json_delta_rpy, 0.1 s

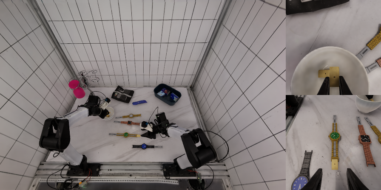R 220 -73 69, 4 85 -53, 100 -5 -2, 39. L 387 217 70, 44 -32 -84, -58 -82 1, 16. Camera -141 -83 891, 66 1 -75, 0 -100 -1

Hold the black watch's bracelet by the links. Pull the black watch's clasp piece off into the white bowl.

{"right": {"grip": 0.45}, "left": {"grip": 0.00}}
